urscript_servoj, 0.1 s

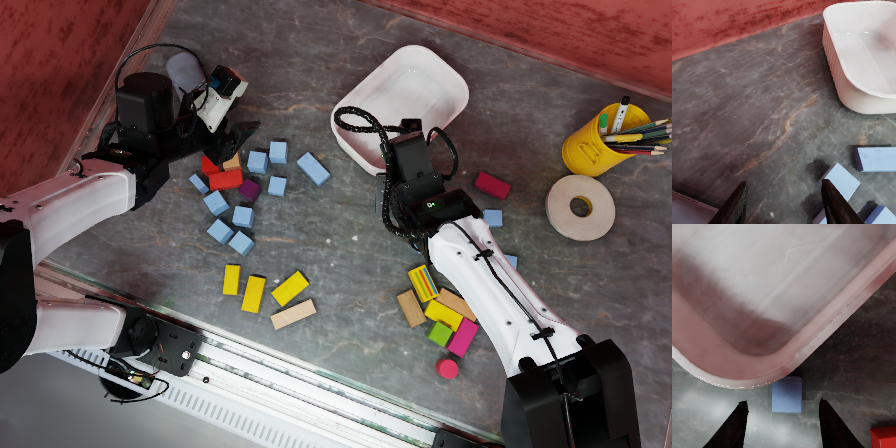R joints 40 117 81 -28 8 17, 384 -19 60, 43 15 -89, 35 -94 1, 47. L joints 6 89 36 15 26 21, 395 271 99, 75 -36 -56, -46 -89 -4, 49. Camera 125 13 786, 21 7 -97, 35 -94 1
servoj([0.6941, 2.0351, 1.4171, -0.4913, 0.1472, 0.3006]) # right
rq_move(122) # right
servoj([0.1079, 1.5568, 0.6356, 0.2581, 0.4470, 0.3635]) # left
rq_move(118) # left

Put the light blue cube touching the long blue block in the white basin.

servoj([0.6908, 2.0515, 1.3875, -0.4404, 0.1389, 0.2951]) # right
rq_move(123) # right
rq_move(121) # left
